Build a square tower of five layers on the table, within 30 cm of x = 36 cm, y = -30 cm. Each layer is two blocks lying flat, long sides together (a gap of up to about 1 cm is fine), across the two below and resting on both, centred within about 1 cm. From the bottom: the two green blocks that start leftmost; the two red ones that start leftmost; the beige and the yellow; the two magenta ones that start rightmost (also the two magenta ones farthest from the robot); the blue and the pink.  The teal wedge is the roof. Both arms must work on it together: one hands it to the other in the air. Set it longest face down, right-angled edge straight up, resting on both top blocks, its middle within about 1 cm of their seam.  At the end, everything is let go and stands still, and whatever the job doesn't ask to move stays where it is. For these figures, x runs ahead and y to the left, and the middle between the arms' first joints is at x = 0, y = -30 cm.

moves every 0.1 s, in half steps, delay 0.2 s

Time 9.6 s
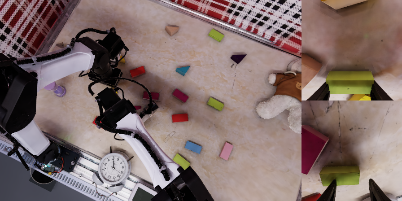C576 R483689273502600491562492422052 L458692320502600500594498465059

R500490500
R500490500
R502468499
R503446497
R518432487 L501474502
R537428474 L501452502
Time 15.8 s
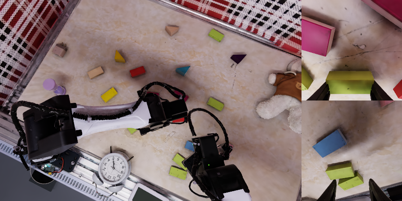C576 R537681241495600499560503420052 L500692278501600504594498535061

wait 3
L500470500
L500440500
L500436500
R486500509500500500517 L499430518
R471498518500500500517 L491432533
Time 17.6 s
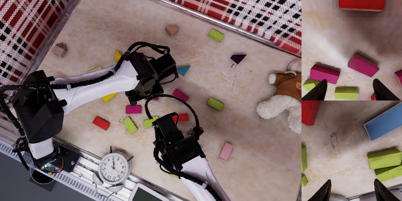C576 R513681256495600498561501420068 L492681307501600504592497538073

R424492546 L476488582498510501500
R425492543 L478488581498510501500
R425492542 L479494578499510498500
R426492541 L477502574497508499500
R426494541 L485518549498508501500
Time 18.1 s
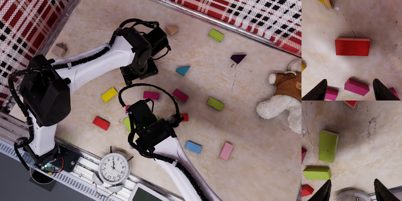C576 R498680266495600499560502420068 L488681324501600505593497537073

R434494537 L495528527497508499500
R453496522 L503524505499508498500
R463502515 L506512504501506497500
R468506512 L507504501501506497500
R466508516 L507500501
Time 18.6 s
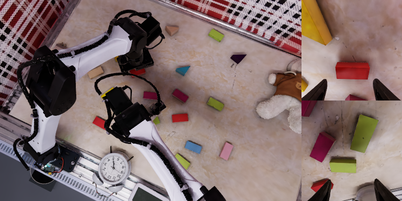C576 R486679274494600499560502420068 L484685331500600503593499536073

R469510514 L507500501
R478506506 L506500499
R486508502 L504500500
R491512500
R491518500
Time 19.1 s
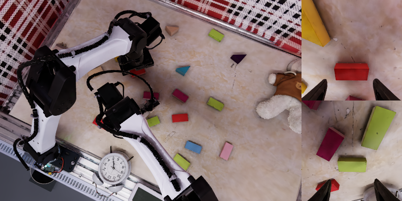C576 R481681277495600498559501419068 L485685331501600504594498535073

R492522502
R490526502
R489528501
R491524500
R491518500
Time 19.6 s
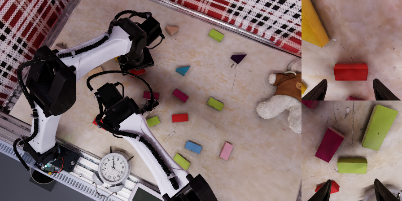C576 R481683277495600498559501419068 L485685331501600504594498534073

R492514502
R491512500
R491512500
R491512500
R493512499
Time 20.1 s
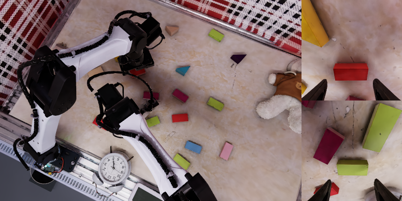C576 R481683277495600498559501419068 L485685331501600504594498534073

R496508500
hold
hold
hold
hold
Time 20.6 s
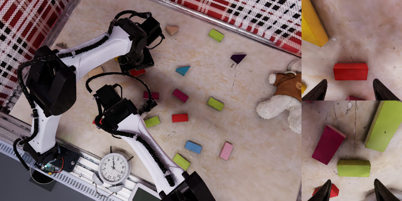C576 R480685277495600498560501420068 L485685331501600504594498534073

R501508497499502498500
R500518496498500496500
R500532496
R498542496
R499538498
R497528503
R496512506
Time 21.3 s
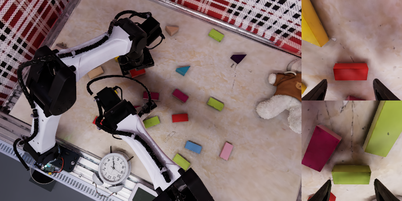C576 R480691275498600496560498420068 L485685331501600504594498534073

R496504506
R497500503
hold
hold
hold
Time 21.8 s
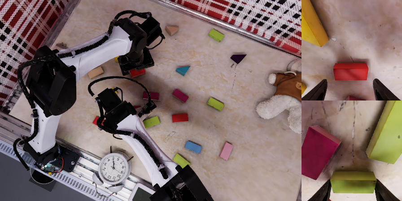C576 R480692276497600497560500420068 L485685331501600504594498534073

R500500500500500500483
R500500500500500500483
R500500500500500500491
R500500500500500500493
R500500500500500500493
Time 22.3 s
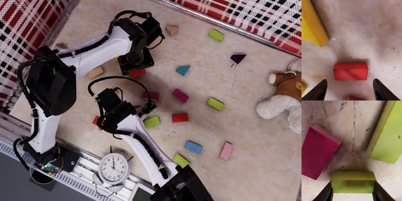C576 R480692276497600497560500420059 L485685331501600504594498534073

R500500500500500500493
R500456500
R500412500
R507406497500490500490
R515418495501480502490
R532444483499466498490
R539454484500456500490
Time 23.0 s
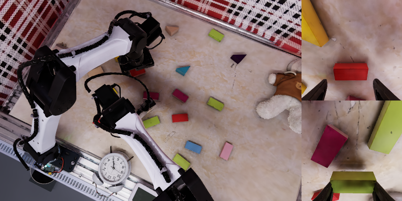C576 R480686277497600497562499421059 L485685331501600504594498534073

R540460486501448502490
R540462492503446503490
R539464498504444505490
R536464501507444506490
R533464505508444507490
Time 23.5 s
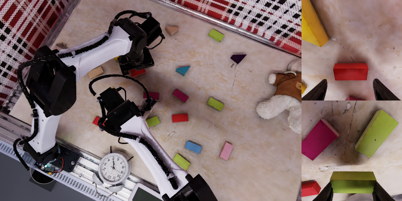C576 R486685272501600492581494441059 L485685331501600504594498534073

R531464505509444509490
R532466507509442509490
R532466507509442509490
R529468506509442509490
R529468506509442509490
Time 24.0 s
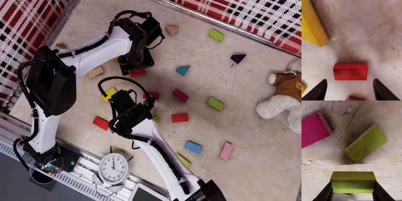C576 R492685270503600492595495470059 L485685331501600504594498534073

R529468506509442509490
R529468506510442508490
R529470506510442508490
R531470505509442509490
R528476507509444509490
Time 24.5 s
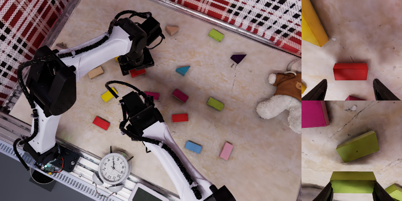C576 R499685267504600492600496503059 L485685331501600504594498534073

R526482508509450509490
R517482508509458509490
R509484509510470508490
R502486514510482508490
R498488514510488508490
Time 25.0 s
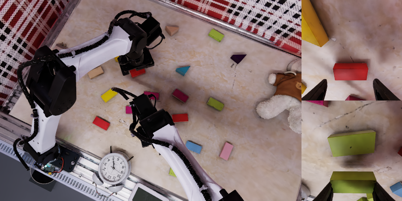C576 R504687266505600492596498529059 L485685331501600504594498534073

R497488517510492508490
R498492514509494509490
R500490513508496507490
R499486512508498507490
R499484512506498508490
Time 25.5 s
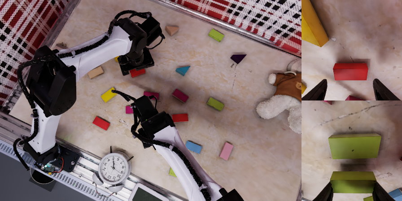C576 R504689266505600494594498534059 L485685331501600504594498534073

R499482512505500506490
R499480512505500506490
R499480512505500506490
R498482510505498506490
R495482509505498506490
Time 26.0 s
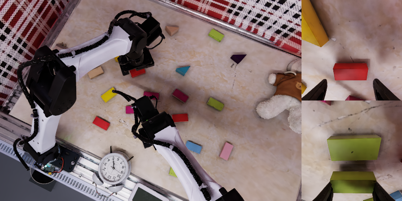C576 R504689266504600494594498534059 L485685331501600504594498534073

R494484507504498505490
R495490503
R496498500
hold
hold
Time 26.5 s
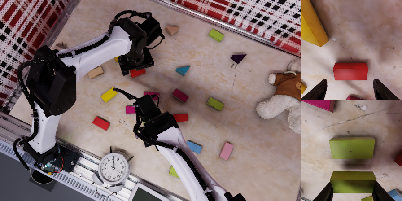C576 R504687268502600497594499535059 L485685331501600504594498534073

R496502506
R496504511500496500490
R496518511
R499536507
R501540502
R503540497
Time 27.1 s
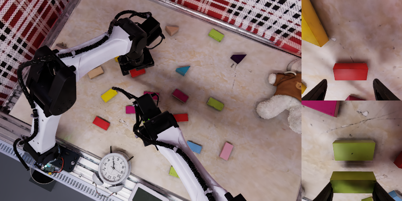C576 R503686269501600499593500536059 L485685331501600504594498534073

R503538501492500497490 L502520499
R502534508491500495490 L503540497
R501532506491500495490 L503546497
R501524506494500496490 L499546494
R504524498 L499532494
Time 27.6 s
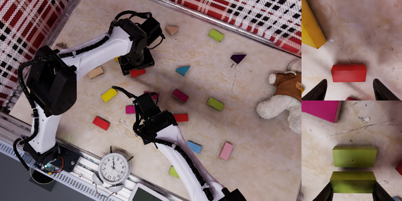C576 R502688271500600499593500536059 L486688331502600504594497534073

R503526497 L500518496
R503528497 L500512496
R503530497 L497512495
R505530496494500496490 L497512493
R505530496494500496490 L497512493
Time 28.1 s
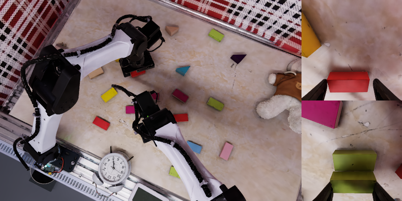C576 R502688271500600499593500537059 L486690332502600505594497534073

R506530493494500496515 L497510493498500501479
R506530493494500496515 L500506496498500501479
R506530493494500496512 L501502497498500501487
R507526492494500496500 L501500497498500501494
R506518493 L501500497500500500494
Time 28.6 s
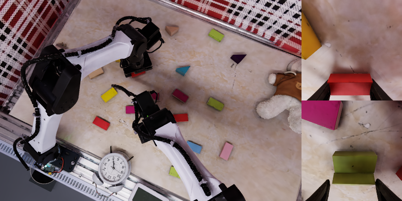C576 R502690272501600499593500537073 L485692331501600504594497534058

R506508493 L501500497498500501494
R503470497 L501462497498500501504
R501436497 L500422496
R514422507503502501500 L504418485500510500500
R524414518508504507500 L507430472501520497500
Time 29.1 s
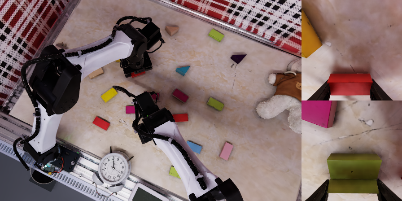C576 R503692270502600496593500537073 L486689331500600503594499534058

R547428529514506511500 L507450453500534500500
R562442538518508516500 L512454446501544497500
R567458544521506517500 L515454442503550497500
R566470547524504518500 L516454444504554494490
R559472552527502516500 L516456449504554494490
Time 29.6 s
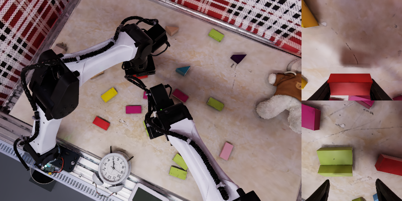C576 R513683276497600500595502530073 L489685323499600501599501516059

R557470557532502516500 L518458452506554493504
R555466562535502514500 L520462453505554491500
R556466564537500514500 L522466452505554491490
R557466566539500513500 L523466454507554490490
R560466567538500511500 L525466453507554490504
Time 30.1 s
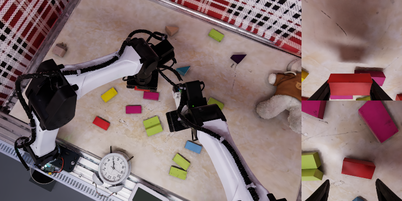C576 R528684284491599511597506525073 L492684311498600499599502484059

R560464567540500510500 L525464455506556489500
R559462570541500507500 L525464455506556489490
R559462570542500505500 L525464455506554489490
R560460572544502504500 L525466455506554489504
R562462573543502502500 L525466455504554489500
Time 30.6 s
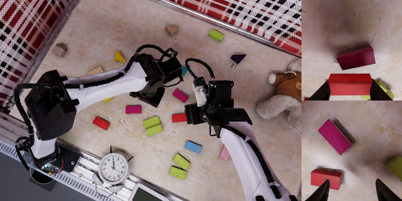C576 R543684293487595527597507521073 L497684300498600499588501452059

R564466572542502500500 L525466455504554489490
R555468567539500498500 L525466453504554489490
R545478559534500497500 L524466451504554489504
R522486543523498498500 L524466451504554489500
R506490528517496499500 L525466455504554489490
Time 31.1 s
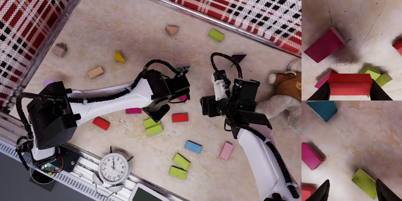C576 R557681303490588546598502518073 L501684288498600498568500426059

R497488521511496499500 L519466474504540489490
R495486518509496500500 L517468479504536489504
R494486516509498500500 L516470482504532489500
R494486516509498500500 L517472479504530489500
R495486513507498501500 L516472482504526489500
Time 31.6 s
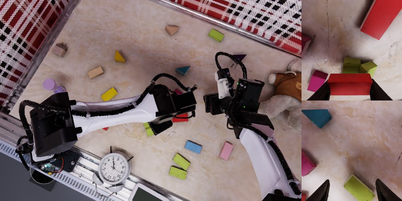C576 R558681304490587549598501518073 L504683280498600498547499412058

R498490510 L514478491504518489500
R498492505 L510484502504512489500
R498494505 L509490505504508489500
R500494504 L509492505504508489500
R502494504 L511492504504508489500
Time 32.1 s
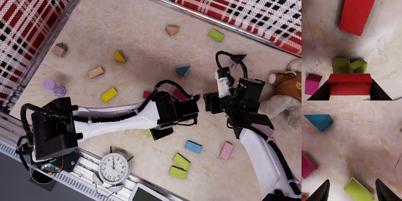C576 R558681306489585551598501519073 L506684276499600498537498407059

R502494504 L512488503504506489500
R501494502 L511484504504506489500
R499496503 L509482505503504492500
R501496502 L507482506503504492500
R501496502 L508480507503504492500
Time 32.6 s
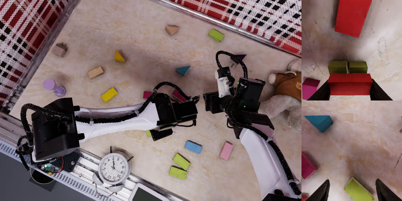C576 R558680306489585551598501519073 L506686276500600498535498406058

L507480506503504492500
L507480506503502492500
L505482506504502494490
L504484505
L502492504501500497504
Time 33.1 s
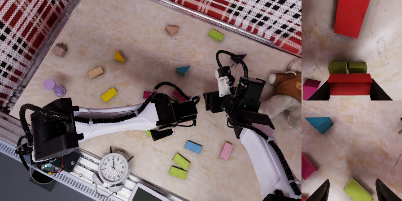C576 R558680306489585552598501519073 L507685276502600498534498406059

hold
hold
hold
L497506508500498500490
L496512515
L495518513500500500504
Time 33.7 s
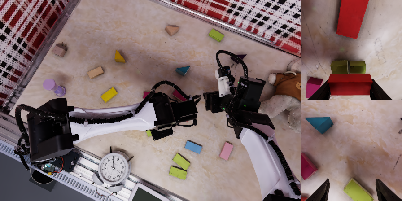C576 R558680306489585552598501519073 L507684277503600499533498406059

L498520510
L500522509500500500490
L501522506
L501518506499498503504
L498516505
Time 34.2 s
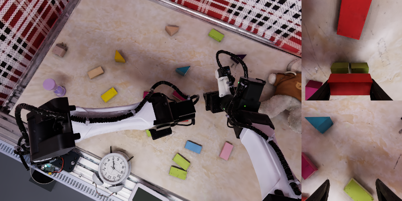C576 R558680306489585551598501519073 L507686277504600499532498405059

L498514505
L498514505499498503490
R488498512 L498514505
R476496524 L498514505499498503504
R461492544 L498514505499498503521
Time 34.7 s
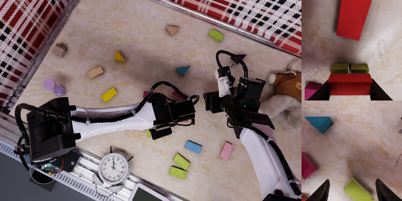C576 R558680306489585551598501519073 L507686277504600499532498405059

R446498556 L497514503499498503521
R443506557 L498482501499500503514
R445512552494504501500 L497450499
R465514534494506501500 L499444498
R465514534493506499500 L488436499500496500500
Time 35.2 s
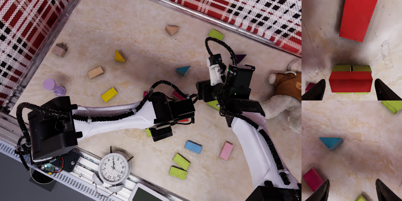C576 R548675318488583554598500522073 L507686278503600499533498406078

R459512541493506499500 L472432497500492500500
R448510555493506499500 L446440497500480500500
R440512556494506501500 L428448498501470497500
R444526550493506499500 L411470497501464497500
R449536546493506499500 L410486500501460497500
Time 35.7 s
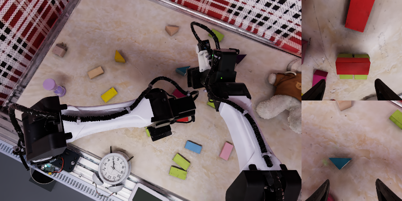C576 R538673329488583554598500522073 L501678278502600499538498408078

R469556528491506500500 L419494500502460495495
R485568511491506500500 L426494501503458492495
R499558498493506499500 L428494502503458492500
R504540498495506498500 L428496502503458492500
R503528501 L428498502503460492500
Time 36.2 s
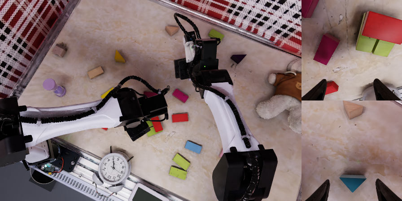C576 R532678335488584552598501521073 L481680278499600499559499419074

R503526501 L428500501503460492500
R501526502 L428500501503460492500
R500526500 L432500501503462492500
R500524500 L454498501503470492500
R500516500 L462498500504476494500
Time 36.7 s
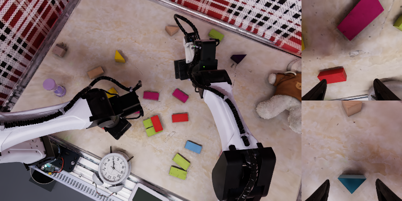C576 R532680335489585552598501520073 L464681278500600500577500436074

R497510499 L467500500502478495500
R497504499 L464502499502480495500
R497504497 L467500500502482495500
L478498499502486495500
L486500498501490497500
